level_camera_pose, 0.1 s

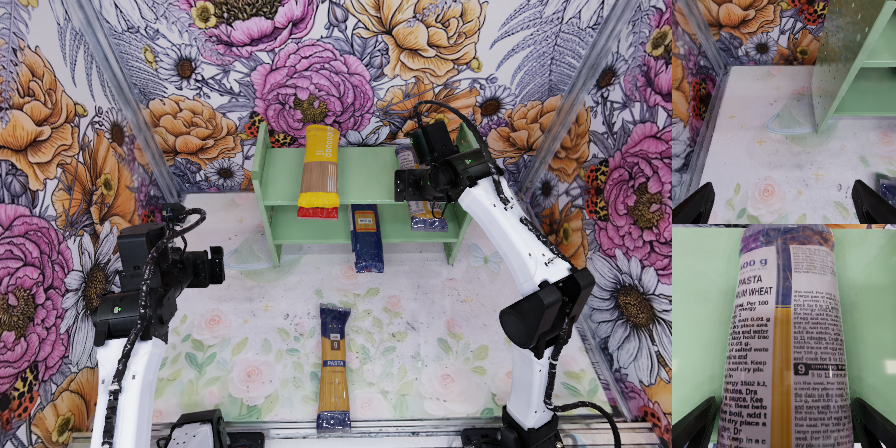R 191 602 611, -1 77 64, 100 0 1, 94. L -274 589 422, -2 57 82, 100 1 2, 94. Camera 894, 0 77 64, 100 0 0
R548651403499577564600500501094 L431647355498557582600501502094

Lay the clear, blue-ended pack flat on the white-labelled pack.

R548644400499575566600500501094
